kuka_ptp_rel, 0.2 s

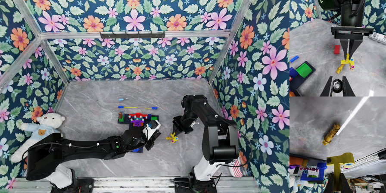R joints 2 96 69 -76 -26 59, 235 -224 105, -25 42 -87, -87 -50 0, 11. L joints -67 94 50 21 -9 -4, 212 -124 168, 49 -78 -38, -84 -54 1, 17. Camera -119 -67 883, 62 1 -78, 0 -100 -1

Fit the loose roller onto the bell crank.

R: GRIP(0.0)
L: PTP_REL {A1 -1.67, A2 3.79, A3 -0.44, A4 4.17, A5 -0.50, A6 0.24}
L: GRIP(1.8)
